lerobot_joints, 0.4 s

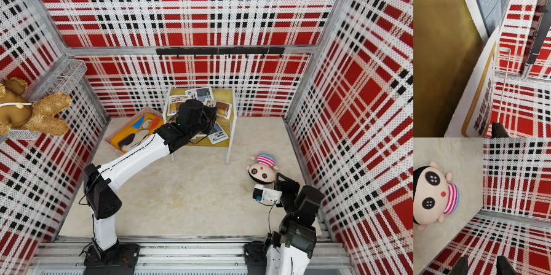R joints -27 19 29 -35 -26 -102, 219 -333 217, 92 2 -38, 38 1 92, 25. L joints -46 112 111 -16 -12 -94, 442 -93 353, 80 -53 -30, 25 -15 96, 19. Camera -117 -64 881, 63 0 -77, 0 -100 -1
{"right_j1.pos": -26.7, "right_j2.pos": 18.8, "right_j3.pos": 28.9, "right_j4.pos": -35.3, "right_j5.pos": -26.4, "right_j6.pos": -102.2, "right_grip.pos": 28, "left_j1.pos": -46.1, "left_j2.pos": 111.9, "left_j3.pos": 110.6, "left_j4.pos": -15.7, "left_j5.pos": -11.9, "left_j6.pos": -94.2, "left_grip.pos": 22}

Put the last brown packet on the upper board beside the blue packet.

{"right_j1.pos": -26.7, "right_j2.pos": 18.8, "right_j3.pos": 28.9, "right_j4.pos": -35.3, "right_j5.pos": -26.4, "right_j6.pos": -102.2, "right_grip.pos": 29, "left_j1.pos": -45.7, "left_j2.pos": 111.4, "left_j3.pos": 108.9, "left_j4.pos": -14.1, "left_j5.pos": -11.9, "left_j6.pos": -93.2, "left_grip.pos": 29}
